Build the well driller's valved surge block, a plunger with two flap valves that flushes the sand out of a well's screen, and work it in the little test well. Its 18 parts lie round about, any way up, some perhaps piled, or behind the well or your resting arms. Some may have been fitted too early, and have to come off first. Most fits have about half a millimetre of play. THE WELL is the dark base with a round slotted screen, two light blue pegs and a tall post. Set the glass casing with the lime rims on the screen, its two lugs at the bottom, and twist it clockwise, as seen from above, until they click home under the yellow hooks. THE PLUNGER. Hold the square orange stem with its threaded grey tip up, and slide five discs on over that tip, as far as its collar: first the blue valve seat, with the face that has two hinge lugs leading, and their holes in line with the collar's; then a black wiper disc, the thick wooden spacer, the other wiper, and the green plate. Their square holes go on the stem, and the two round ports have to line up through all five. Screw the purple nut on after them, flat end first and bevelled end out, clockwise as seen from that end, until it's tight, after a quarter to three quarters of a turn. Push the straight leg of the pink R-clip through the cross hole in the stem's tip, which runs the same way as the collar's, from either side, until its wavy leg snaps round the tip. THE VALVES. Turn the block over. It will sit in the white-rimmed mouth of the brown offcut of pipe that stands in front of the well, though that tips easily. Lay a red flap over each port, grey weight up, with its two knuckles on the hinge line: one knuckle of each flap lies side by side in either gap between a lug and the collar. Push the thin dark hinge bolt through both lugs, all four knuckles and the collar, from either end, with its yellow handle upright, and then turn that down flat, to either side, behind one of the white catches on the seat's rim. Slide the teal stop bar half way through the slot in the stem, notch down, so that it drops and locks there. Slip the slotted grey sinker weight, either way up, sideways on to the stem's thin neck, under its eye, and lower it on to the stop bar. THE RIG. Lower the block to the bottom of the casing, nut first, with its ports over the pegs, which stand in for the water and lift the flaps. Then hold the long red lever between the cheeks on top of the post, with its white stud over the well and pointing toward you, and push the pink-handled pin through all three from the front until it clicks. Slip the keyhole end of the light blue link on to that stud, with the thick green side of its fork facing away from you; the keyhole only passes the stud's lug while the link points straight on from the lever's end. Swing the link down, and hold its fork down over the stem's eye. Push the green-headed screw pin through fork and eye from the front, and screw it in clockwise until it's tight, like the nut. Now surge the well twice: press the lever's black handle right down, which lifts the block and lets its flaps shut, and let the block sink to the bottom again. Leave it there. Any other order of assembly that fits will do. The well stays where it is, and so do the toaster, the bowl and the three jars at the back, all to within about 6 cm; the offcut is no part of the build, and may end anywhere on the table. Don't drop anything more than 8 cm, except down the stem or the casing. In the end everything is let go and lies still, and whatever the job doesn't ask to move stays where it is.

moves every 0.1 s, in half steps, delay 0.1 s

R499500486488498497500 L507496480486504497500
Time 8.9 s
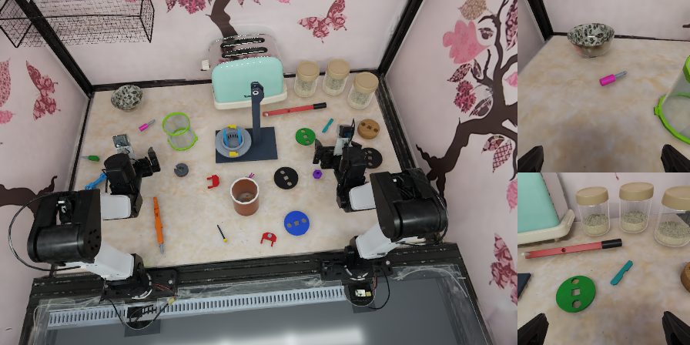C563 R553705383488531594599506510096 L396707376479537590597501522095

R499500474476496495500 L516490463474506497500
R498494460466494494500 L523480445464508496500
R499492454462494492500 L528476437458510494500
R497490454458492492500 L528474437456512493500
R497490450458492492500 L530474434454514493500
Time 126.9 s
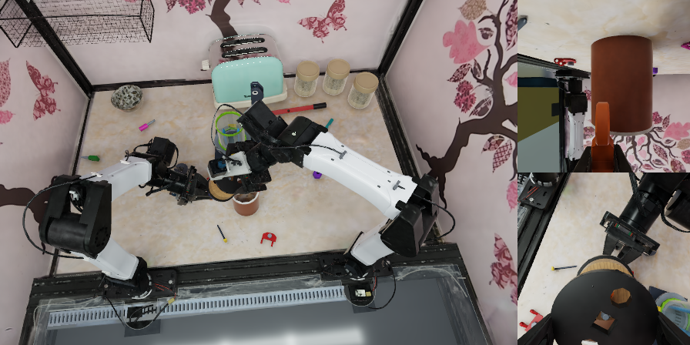C563 R480670332438578494464478591081 L467702334589544487514501599014

R492518504
R494514504
R496508504
R496508504
R498508502
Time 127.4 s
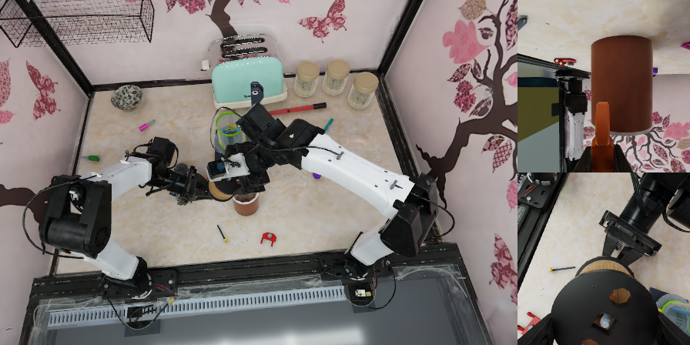C563 R480672332437578494464478591081 L467702334589544487514501599014

R498510502
R498508502
R498506500
hold
hold
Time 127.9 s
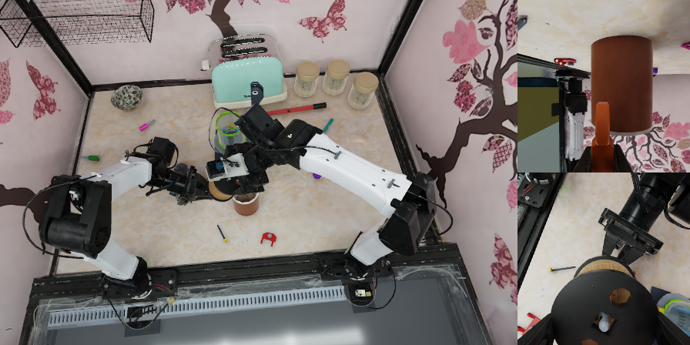C563 R479673332438578494465479591081 L467702334589544487514501599014

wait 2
R500504502
R498510502
R494514502
R492514504
R488516503
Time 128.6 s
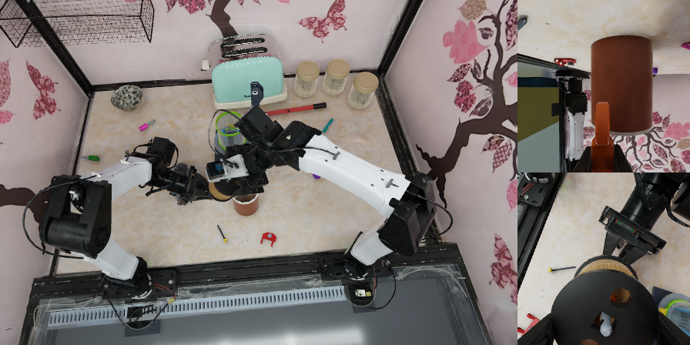C563 R479675332438578494465480591081 L467702334589544487514501599014

R488516503
R490514503
R492514504
R492516504
R492516502
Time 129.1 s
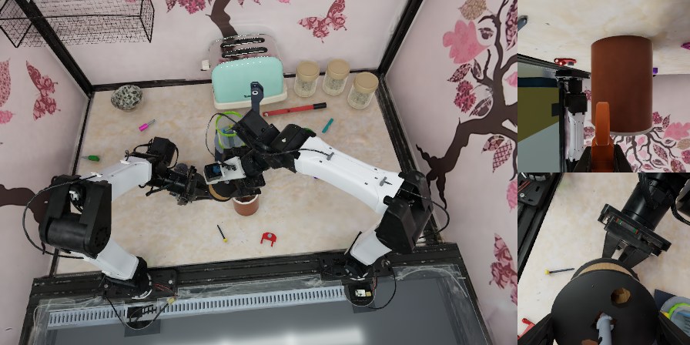C563 R477678332438578494465479591081 L467702334589544487514501599014

R492516500
R496512502
R498508500
R500504500
hold
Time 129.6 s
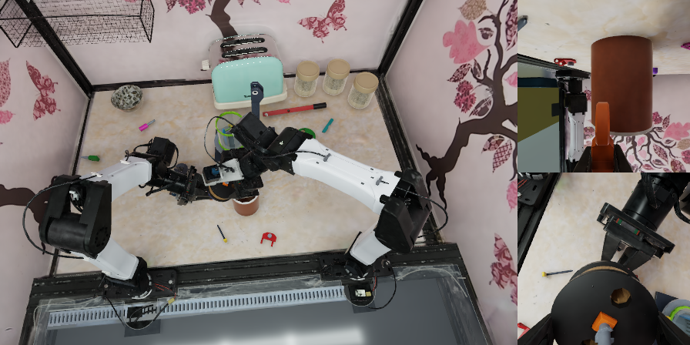C563 R476680332438578494465479591081 L467702334589544487514501599014

hold
hold
R502502500498500500515
R502502500498500500515
R502502500498500500514
hold
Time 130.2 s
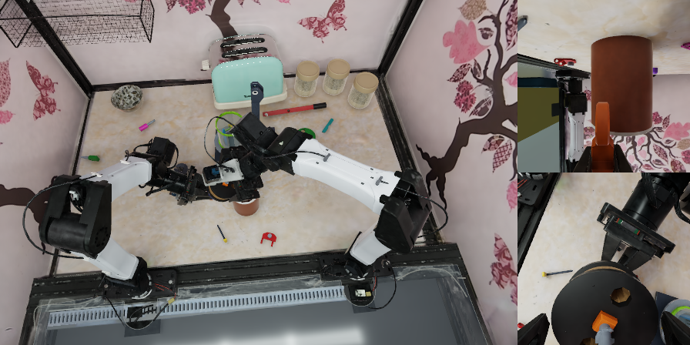C563 R476680332438578494465479591095 L467702334589544487514501599014

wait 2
R512490497
R524478495496498498500
R534464494
R540450496
R536432500504496504500
R534422498508496508500
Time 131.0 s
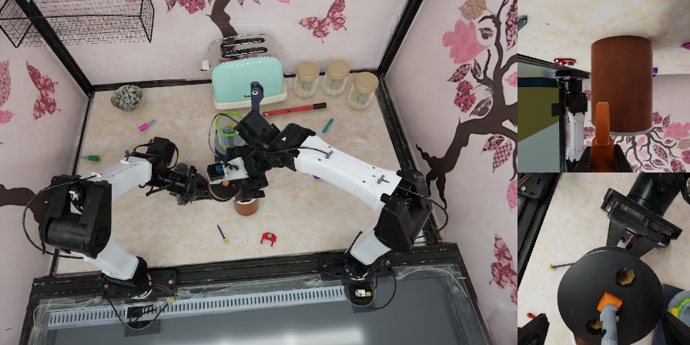C563 R480680333441580492465484592095 L467702334589544487514501599014

R524434495508496508500
R516450493506494508500
R509464490504494506500
R506470494504496504500
R504468494506496506500
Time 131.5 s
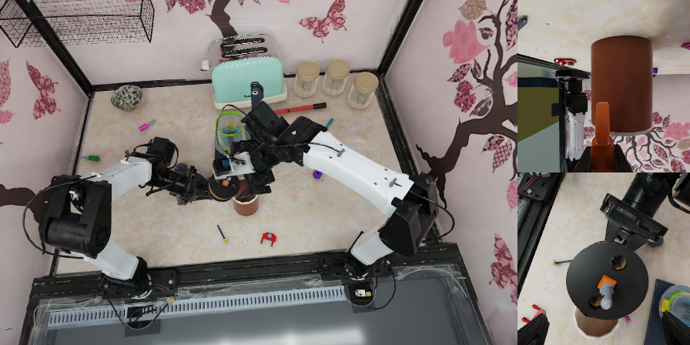C563 R483674333440579492465483592095 L467702334589544487514501599014

R502468496506496506500
R502470496506496506500
R502478498504498504500
R502488498
hold
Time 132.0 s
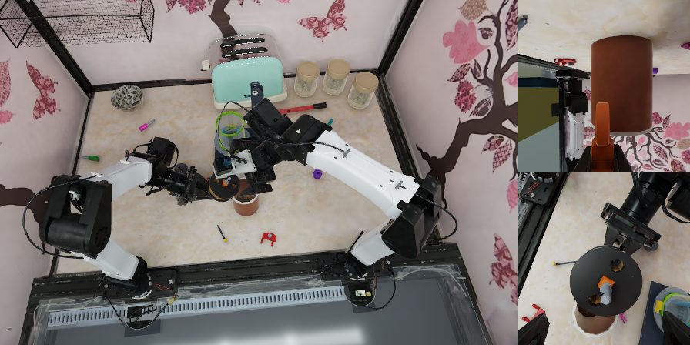C563 R484670333438578493464480591095 L467702334589544487514501599014

hold
hold
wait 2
R521518515498504494500
R544532531499508488500
R564548540497510482500
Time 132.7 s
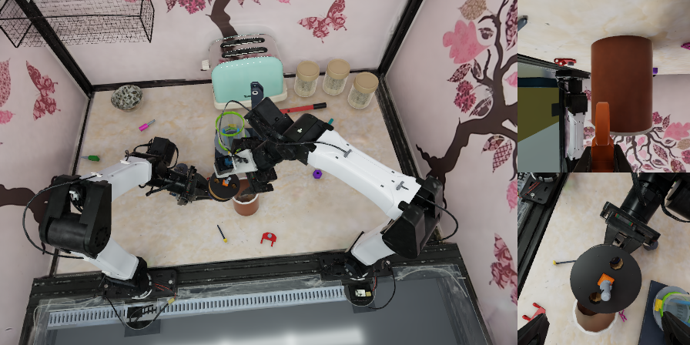C563 R485670334438578494465480591095 L467702334589544487514501599014

R551546525495506482500
R553554519495504478500
R559560525495504476500
R570570534496508472500
R559564527493506476500
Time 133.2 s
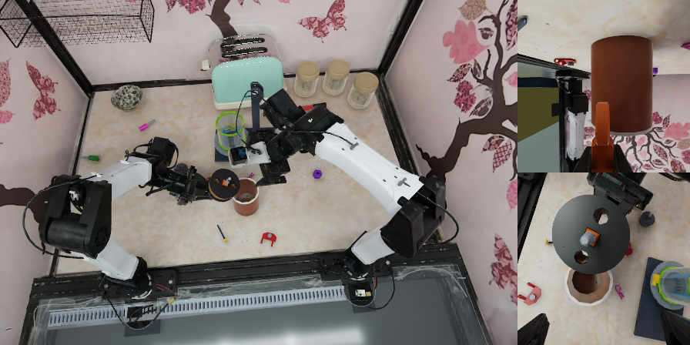C563 R495674341443582497469482593095 L467702334589544487514501599014

R557570525494506474500
R558570529494504474500
R570578536492506469500
R575580546492508467500
R574580544492508467500
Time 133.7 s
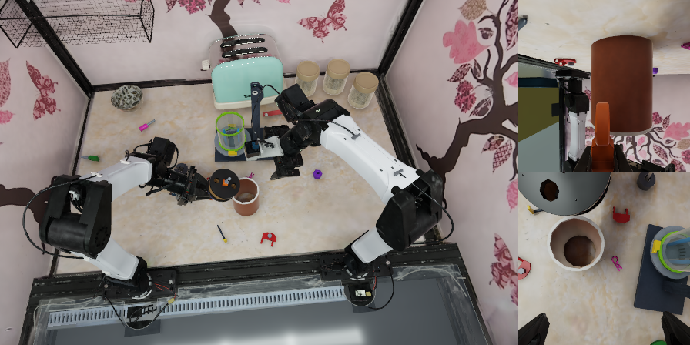C563 R505681349452588500474486595095 L467702334589544487514501599014

R572576544492508469500
R569572548494508470500
R565570554494506470500
R563566558494506470500
R556560563494506472500
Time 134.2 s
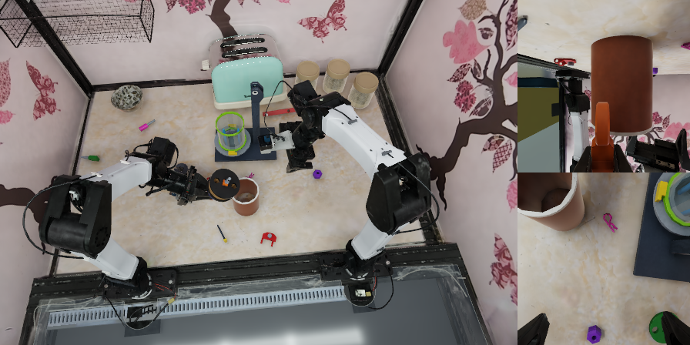C563 R518693362466594500480493598095 L467702334589544487514501599014

R556558565494506472500
R552556565494506472500
R552558563492506471500
R551560561492508471500
R551558557490508471500
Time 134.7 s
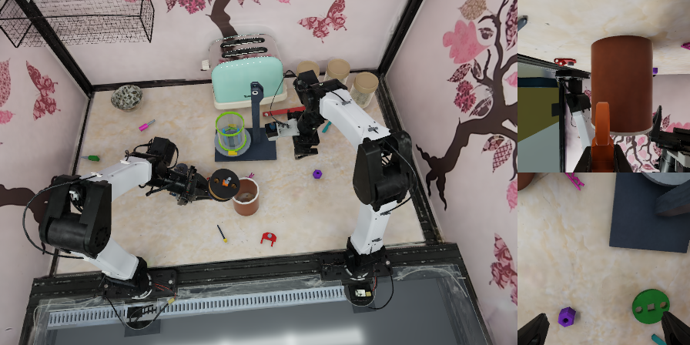C563 R526699376477597502484494599095 L467702334589544487514501599014

R551560555488508471500
R551558555488506471500
R551558551488506473500
R541548526487504477500
R535544518487504481500
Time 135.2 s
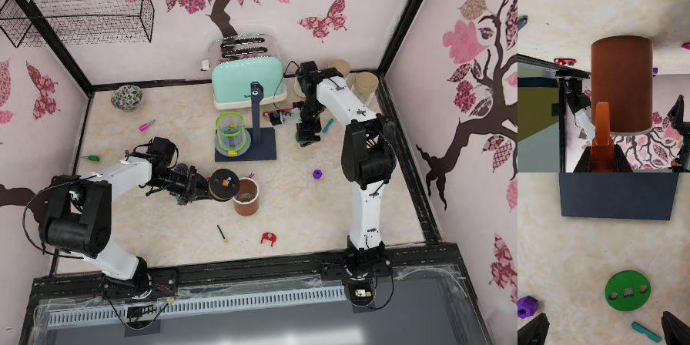C563 R532707391488599502490497599095 L467702334589544487514501599014

R527540514487502483500
R523540517489502485500
R523542513489502485500
R524542505487502485500
R520538503489502487500
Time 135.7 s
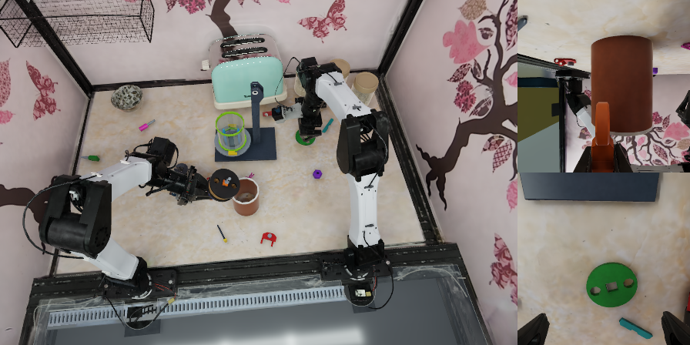C563 R535709397492600502492497600095 L467702334589544487514501599014

R520536501489502487500
R520536499489502489500
R518538501489502489500
R518538499489502489500
R516536493487502489500
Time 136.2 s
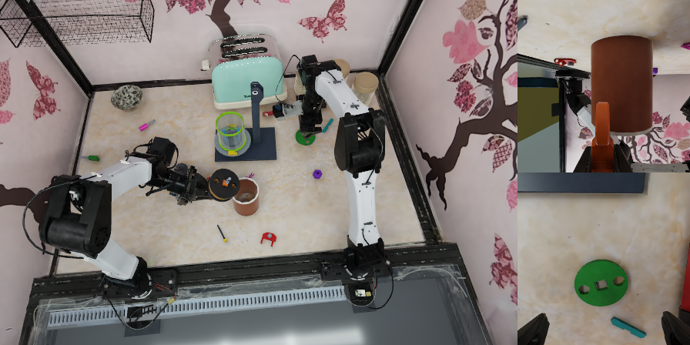C563 R536711401493600503493497600095 L467702334589544487514501599014

R515534489487500489500
R515532485487500489500
R513532483488500491500
R513532483488500491500
R513532485488500491500
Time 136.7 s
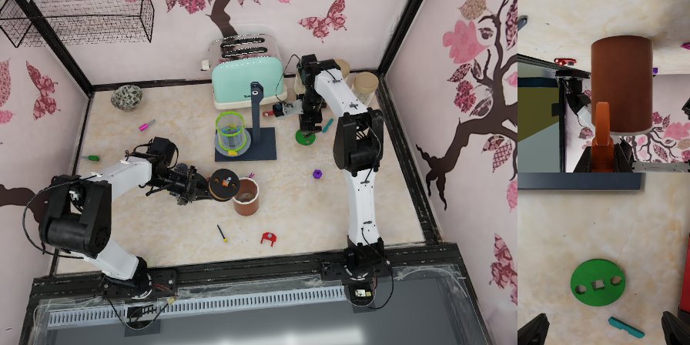C563 R536711402494600502494497600095 L467702334589544487514501599014

R513532485488500491500
R509526486490500493500
R505512490494500496500
R502502494
R500498496
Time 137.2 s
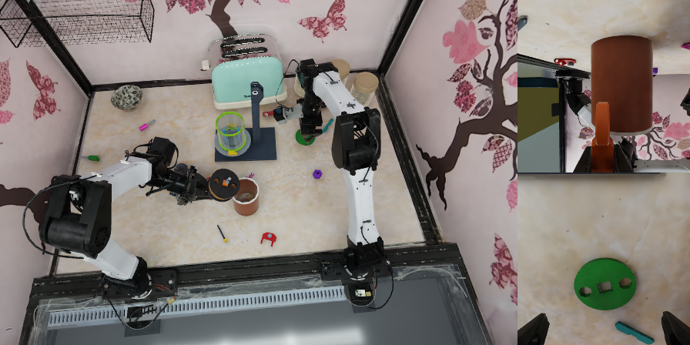C563 R538715400498600498494502600095 L467702334589544487514501599014

hold
hold
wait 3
R500518504
R502534506
R502534508
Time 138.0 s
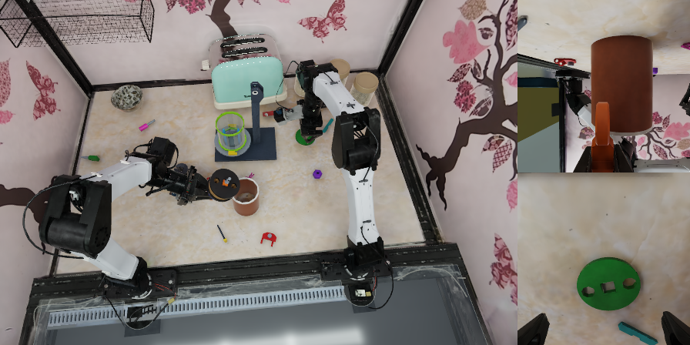C563 R538716399499600496494504600095 L467702334589544487514501599014

R501536516
R501536518
R503540516
R503534514
R501530514
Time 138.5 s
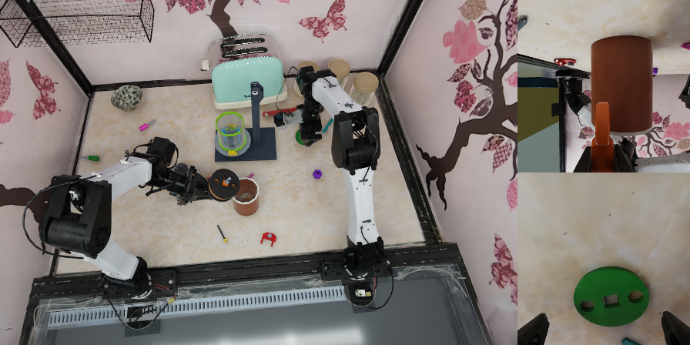C563 R539722399499600495494504600095 L467702334589544487514501599014

R501526514
R501526512
R501528510
R499528510
R500528508
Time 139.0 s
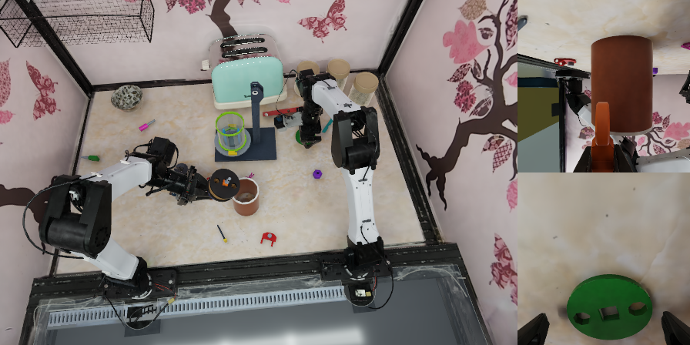C563 R539725399499600496494504600095 L467702334589544487514501599014

R499522510
R499516510
R499512510
R500510508
R502510508
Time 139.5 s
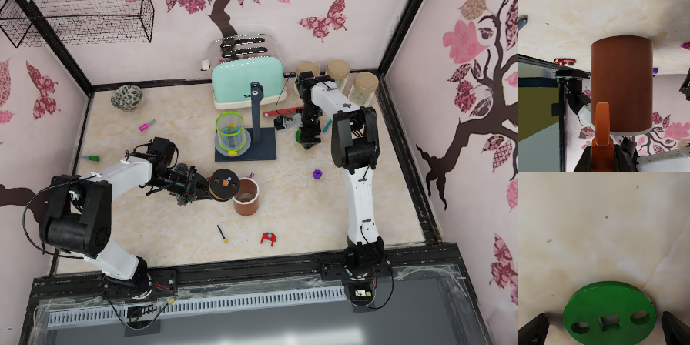C563 R539727400499600497494503600095 L467702334589544487514501599014

R502510508
R502510506500500500460
R500506504500500500460
R500504502500500500460
R500502504500500500460
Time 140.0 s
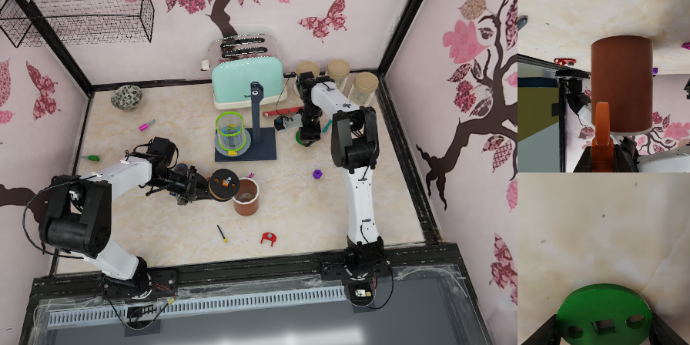C563 R539728400499600497494503600071 L467702334589544487514501599014

R500502504500500500460
R500502504500500500460
hold
hold
hold
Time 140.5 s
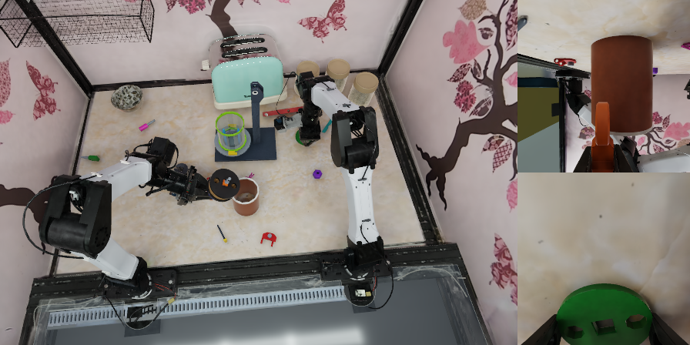C563 R539728400499600497494503600071 L467702334589544487514501599014

hold
R500480498
R500456498
R491428481502494502490
R480400465504488504490
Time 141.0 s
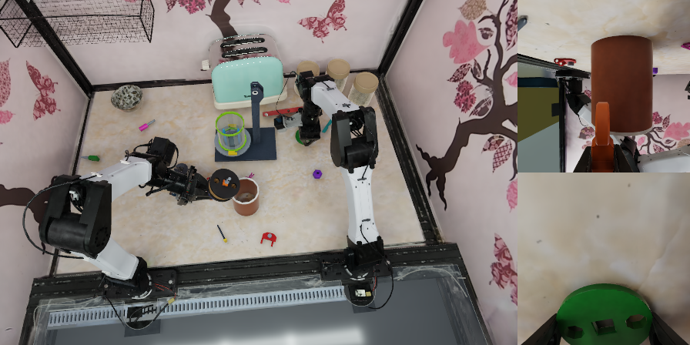C563 R539727401499600497494503600071 L467702334589544487514501599014

R464384432507476510490
R449362409513466515490
R450380427515470515490
R442386431517466517490
R444398421515464517490
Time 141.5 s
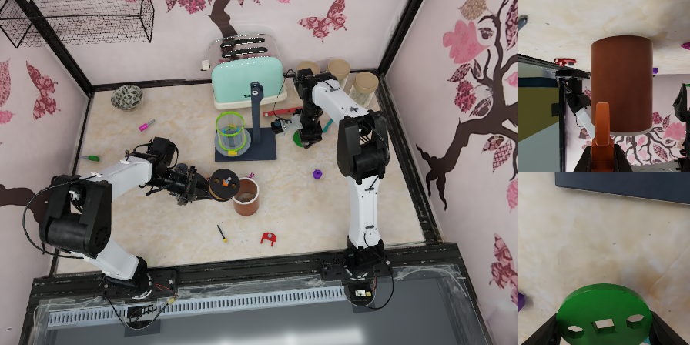C563 R534713390496600498480501598071 L467702334589544487514501599014

R444398395513460517490
R436382388517456519490
R434374390519456521490
R438378386517456521490
R445388381513456519490
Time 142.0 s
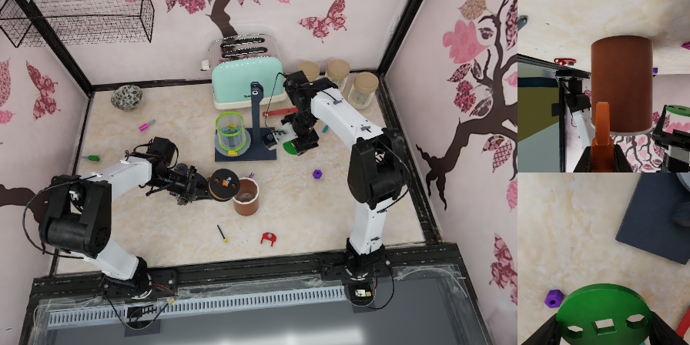C563 R524697373487599504457491590071 L467702334589544487514501599014

R447396377511456517490
R449396377511456517490
R449396377511456517490
R441400382511456519490
R432400388513456521490
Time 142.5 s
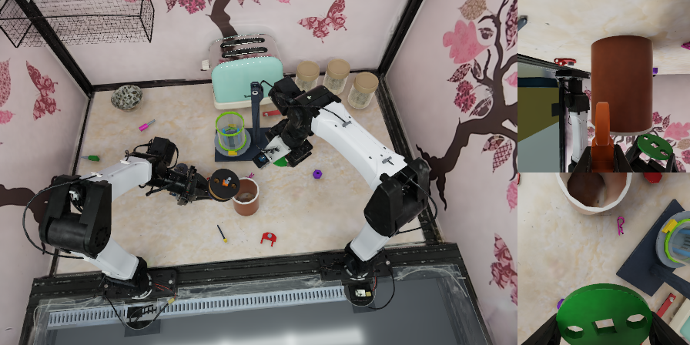C563 R512681353478597506434480572071 L467702334589544487514501599014

R427410410513460521490
R426418426515464521490
R431428438513468521490
R454446455509478517490
R454454461507480514490
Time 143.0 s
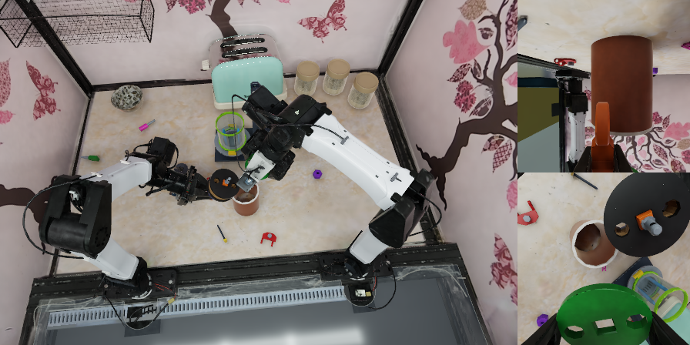C563 R497670340468595506420470552071 L467702334589544487514501599014

R452462467507482512490
R446462467507480512490
R452462469507482512490
R461462476507484514490
R473464480505490512490
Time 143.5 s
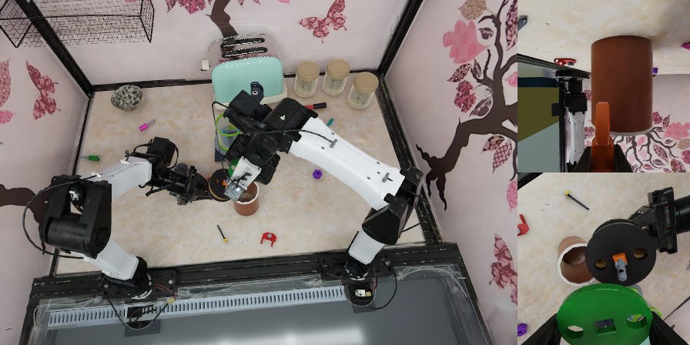C563 R487667335465593504415466541071 L467702334589544487514501599014

R479474483505492512490
R483482485503494510490
R485488487503496510490
R485494487504496508490
R485498487502496508490
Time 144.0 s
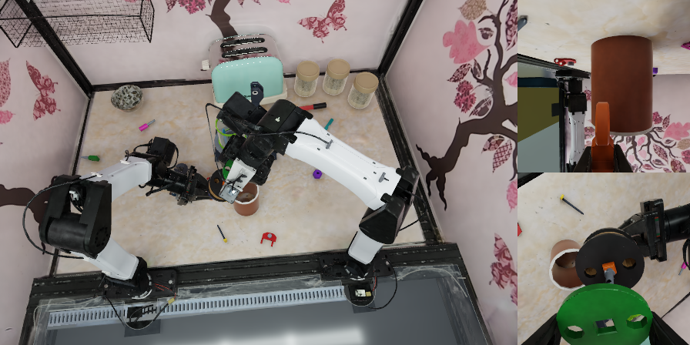C563 R485666335463593504415464538071 L467702334589544487514501599014

R485500487502496508490
R489498489502496508490
R491492487502498508490
R493486488502498508490
R495484488502498508490
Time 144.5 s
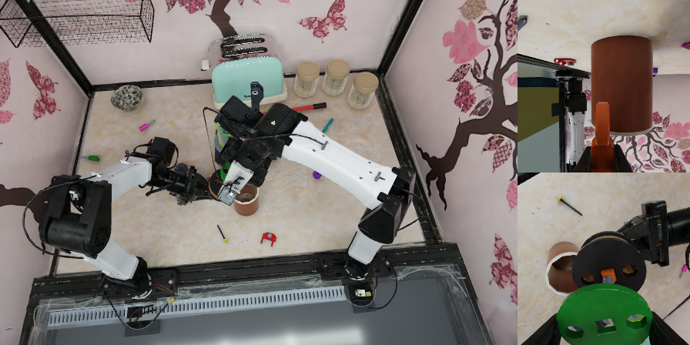C563 R483669335463593504414464537071 L467702334589544487514501599014

R497484488502498508490
R497484488502498506490
R499484488502498506490
R499482490502498506490
R502484494502500506490
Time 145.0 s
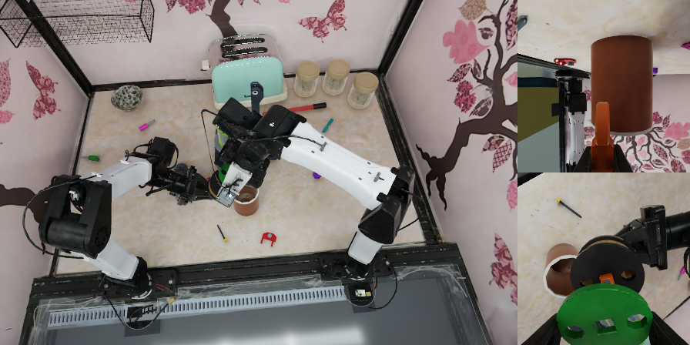C563 R482669334462593504414464536071 L467702334589544487514501599014

R504486496
R504490496
R500494498
hold
hold
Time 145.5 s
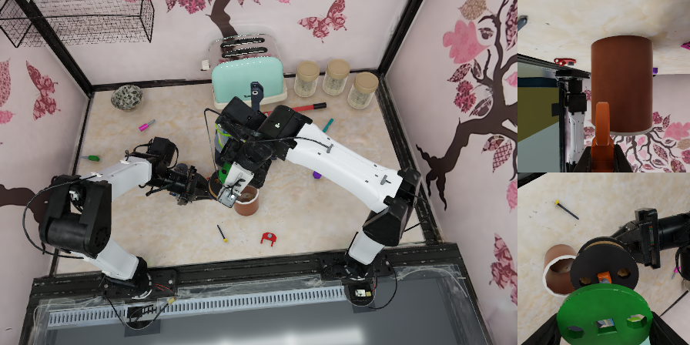C563 R483667333460591505415461536071 L467702334589544487514501599014

hold
R496508500
R492514500
R490520499
R488524501
R488524503
